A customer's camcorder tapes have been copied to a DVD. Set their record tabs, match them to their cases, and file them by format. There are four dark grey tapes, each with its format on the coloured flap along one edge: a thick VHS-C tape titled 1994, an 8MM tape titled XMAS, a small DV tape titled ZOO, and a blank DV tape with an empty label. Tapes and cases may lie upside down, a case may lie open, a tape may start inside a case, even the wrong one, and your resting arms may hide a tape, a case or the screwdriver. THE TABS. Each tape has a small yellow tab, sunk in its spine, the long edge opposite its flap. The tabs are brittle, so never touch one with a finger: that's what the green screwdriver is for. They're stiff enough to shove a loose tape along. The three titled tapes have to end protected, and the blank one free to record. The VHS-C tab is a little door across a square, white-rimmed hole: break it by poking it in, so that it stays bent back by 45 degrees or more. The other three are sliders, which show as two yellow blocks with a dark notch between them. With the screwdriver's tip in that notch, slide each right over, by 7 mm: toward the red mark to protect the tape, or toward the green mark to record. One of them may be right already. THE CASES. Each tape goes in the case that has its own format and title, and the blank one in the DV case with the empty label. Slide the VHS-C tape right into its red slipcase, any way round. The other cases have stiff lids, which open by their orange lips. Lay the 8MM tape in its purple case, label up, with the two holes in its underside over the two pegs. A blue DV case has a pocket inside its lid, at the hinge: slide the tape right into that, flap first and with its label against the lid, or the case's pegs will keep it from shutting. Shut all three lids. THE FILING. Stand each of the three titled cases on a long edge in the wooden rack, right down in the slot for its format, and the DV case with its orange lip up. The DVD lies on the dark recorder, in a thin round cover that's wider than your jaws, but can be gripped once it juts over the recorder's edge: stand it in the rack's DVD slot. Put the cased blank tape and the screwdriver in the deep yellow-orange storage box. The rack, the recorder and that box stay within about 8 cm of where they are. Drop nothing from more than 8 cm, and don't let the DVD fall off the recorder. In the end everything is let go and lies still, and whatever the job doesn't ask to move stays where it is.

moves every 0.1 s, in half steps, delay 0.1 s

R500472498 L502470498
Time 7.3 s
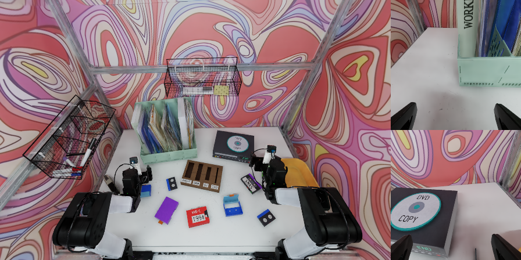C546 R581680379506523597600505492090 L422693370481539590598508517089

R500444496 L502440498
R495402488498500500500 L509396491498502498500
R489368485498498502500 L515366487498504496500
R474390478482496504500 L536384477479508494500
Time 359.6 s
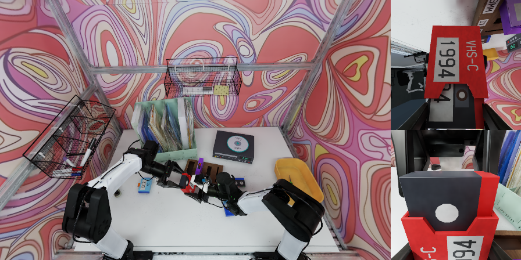C546 R486684337408524530528487595066 L484669337584551483527487595058

R498494498 L494508503
R498494500 L494508503
R498494500 L494508503
R498496500 L494508503
R498494500 L494506505
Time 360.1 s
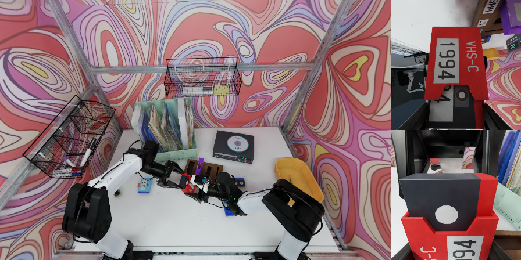C546 R486684338408524530528487595066 L484669337585550483528486595058

R498496500 L494506505
R498494500 L494504505
R498496500 L496504504
R500496502 L496504504
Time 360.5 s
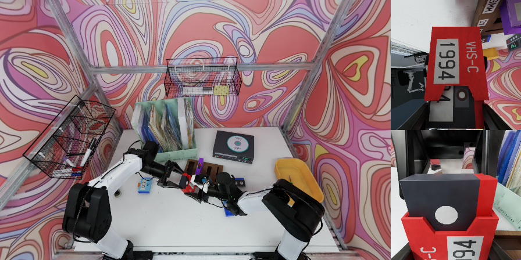C546 R486684338408524530528487595066 L484669337585550483528486595058

R500496502 L496504504
R500496500 L496504504
R498496500 L496504502
R498496500 L496504502
R498496500 L496504502
R498496500 L496504502
R500496500 L496502502
R500496502 L496502502
R500496502 L496502502
R498496500 L498502502
R498496500 L498502502500498500523
R498496500 L498502502500498500523
L498502502500498500520
L511496487496504496500
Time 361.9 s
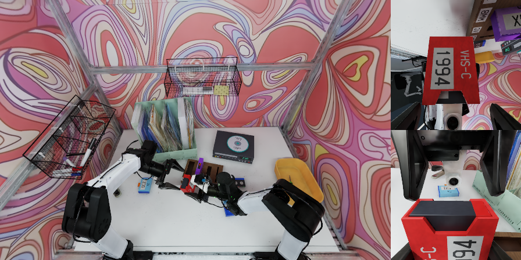C546 R486683337407523530527487595066 L481671339584553487525484596080

L517494482495506494500
L515492483495506494500
L513492485495504494500
L507492489495502494500
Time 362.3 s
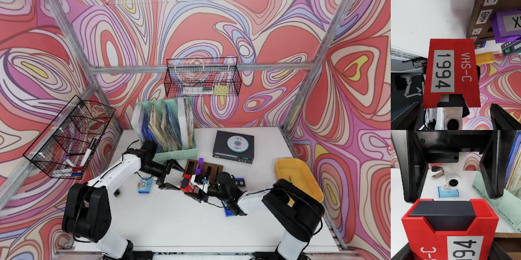C546 R486683337407523530527486595066 L482671339583553486526485595080

L503492494498502496500
L502494496
L502494498
L502496500
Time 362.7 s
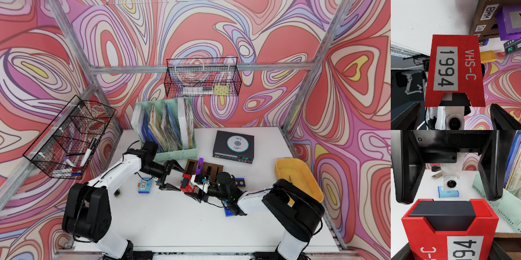C546 R486683338407523530527486595066 L482671338584552484526487596080

L486488505
L469478509
R495492516482506504490 L455464512514506501500
R491482533465512509490 L443456517528510502500
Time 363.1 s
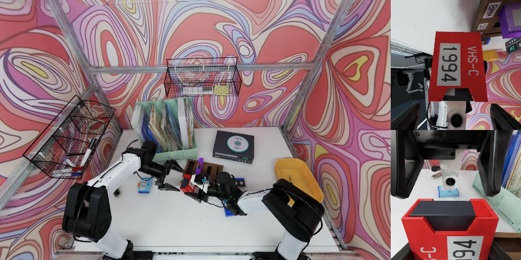C546 R486683338407523530528488595066 L480668338584551484526486595080

R485464554439522519490 L467460509555524507500
R486458565420528525490 L490468503577534513500
R490460571404534530490 L506466503598540518500
R492462573396534531490 L515454511612542516500
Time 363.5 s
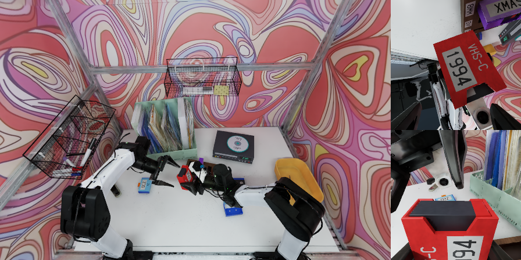C546 R482675346408521532535514592066 L477663339582555488536466587080

R498472570390534532490 L514452525620540518500
R504474572389536534490 L515458533620536520500
R525492574389538534490 L520482540617536528500
R540516569386536530490 L521498554619532534500
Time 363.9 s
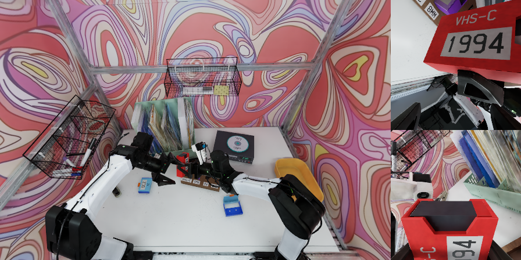C546 R481663358410520538541566563066 L481656338577563503556430544080

R568558562386536526490 L524524570620528542500
R587582557388534526490 L525538582621526550500
R584584539404528522490 L526542590621520554500
R572580524418520521490 L527534598623516555500
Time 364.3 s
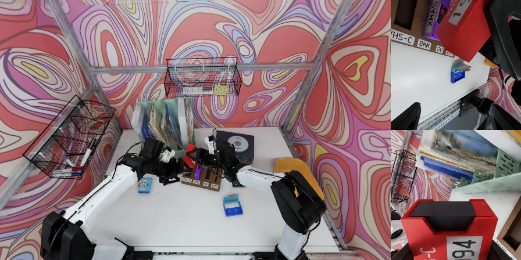C546 R494669371415528544537592514066 L487666341565573521575434497080

R538560499443510513490 L520514593614510546500
R515548487464502507490 L516492587604506539500
R500536480478496504490 L505470578578498523500
R496532482486496501490 L500458564557494511500
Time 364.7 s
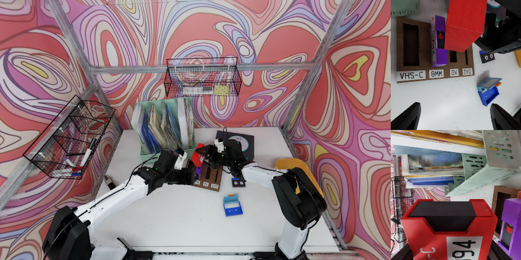C546 R500673373415531543531595493066 L492675346553573543584459466080

R499532484490496499490 L495458555538492503500
R501532486492496497490 L496464541528494500500
R499528488494496499490 L495468533524494500500
R499518492 L497470530522494500500
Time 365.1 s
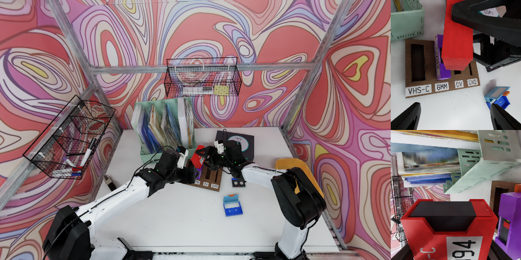C546 R500675372415533541531594490066 L492673349552570549585463463080

R500506496 L496474524518494498500
L497478516512496497500
R498492502 L499484508508498497500
R498492502 L500488504
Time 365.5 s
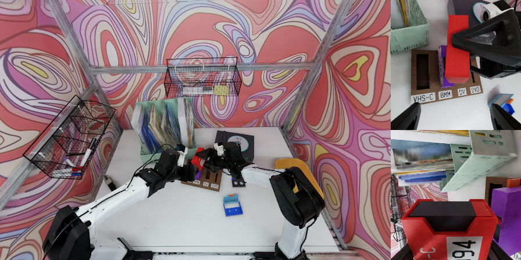C546 R500678371415534540532594488066 L491671352550567555586467462080

R498494502 L500494502
R498494502
R500494502
R500496502
